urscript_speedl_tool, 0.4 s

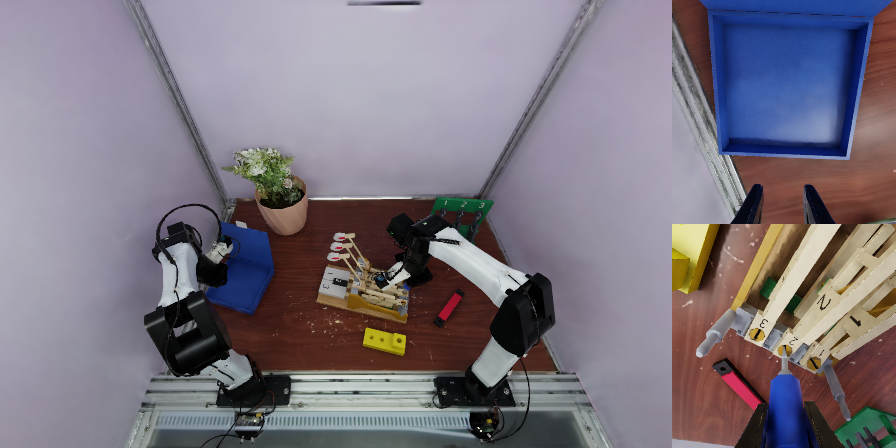R 212 735 389, 4 100 1, -34 1 94, 23. L -369 742 401, 6 98 19, 95 0 -30, 24. Camera 884, -1 77 64, 100 1 0

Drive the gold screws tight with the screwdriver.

speedl(in_tool([-0.001, -0.001, -0.001, 0.00, 0.00, 0.00]), a=5) # right
rq_move(220) # right
speedl(in_tool([0.000, 0.000, 0.000, 0.00, 0.00, 0.00]), a=5) # left
rq_move(183) # left
